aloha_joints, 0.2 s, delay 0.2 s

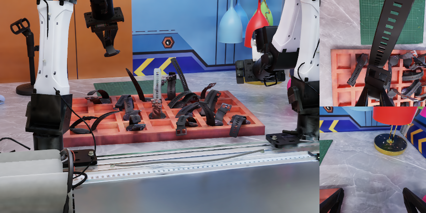R joints 4 89 19 46 11 3, 374 -317 82, 91 -15 -40, -14 -99 4, 96. L joints -26 103 98 -63 0 -25, 378 126 196, 34 -15 -93, -3 -99 15, 19. Camera -1071 299 471, 93 -21 -30, -22 -98 0
[-0.450, 1.806, 1.717, -1.098, 0.002, -0.433, 0.20, 0.062, 1.553, 0.335, 0.801, 0.191, 0.047, 1.00]

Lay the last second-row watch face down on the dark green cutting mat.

[-0.423, 2.025, 1.882, -1.033, 0.021, -0.400, 0.14, 0.062, 1.553, 0.335, 0.801, 0.191, 0.047, 1.00]
